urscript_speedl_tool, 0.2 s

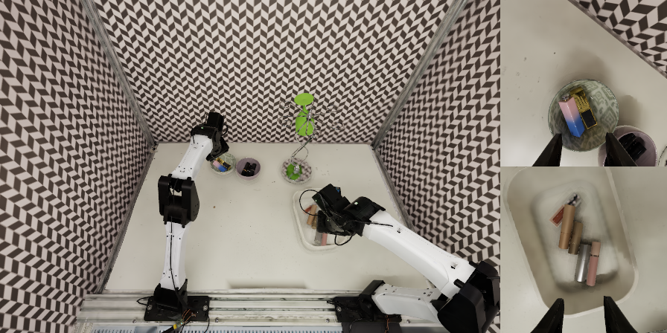R 262 741 344, 7 93 36, 99 -1 -16, 40. L -144 742 674, -3 88 48, 83 -24 50, 39. Camera 877, 0 78 63, 100 0 0

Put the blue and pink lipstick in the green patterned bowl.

halt
